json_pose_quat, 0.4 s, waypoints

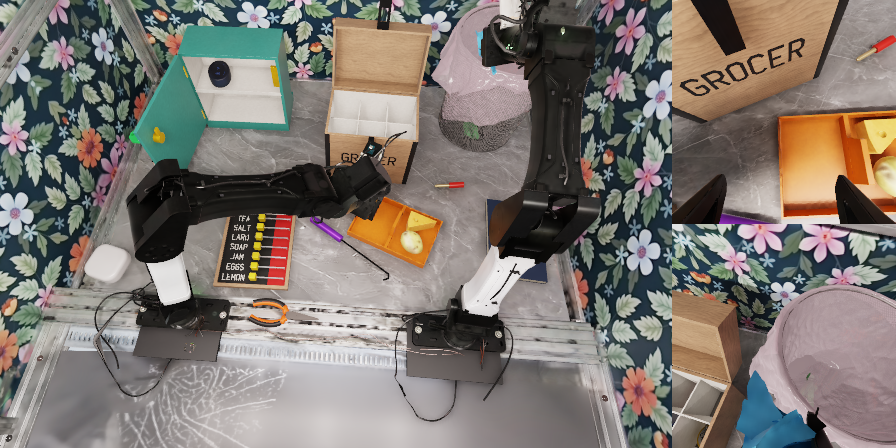R 478 -304 376, 81 13 -58, 22 -97 8, 24. L 269 -74 141, 61 -27 -74, -44 -90 -4, 72. Camera -197 -49 878, 46 3 -89, 7 -100 0
{"right": {"position": [0.478, -0.304, 0.376], "rotation": [0.014, -0.880, -0.117, -0.459], "gripper": 0.024}, "left": {"position": [0.269, -0.074, 0.141], "rotation": [0.063, 0.908, -0.217, 0.353], "gripper": 0.072}}

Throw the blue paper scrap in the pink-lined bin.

{"right": {"position": [0.515, -0.343, 0.398], "rotation": [-0.016, -0.862, -0.042, -0.504], "gripper": 0.000}, "left": {"position": [0.233, -0.117, 0.128], "rotation": [0.071, 0.910, -0.261, 0.313], "gripper": 0.073}}
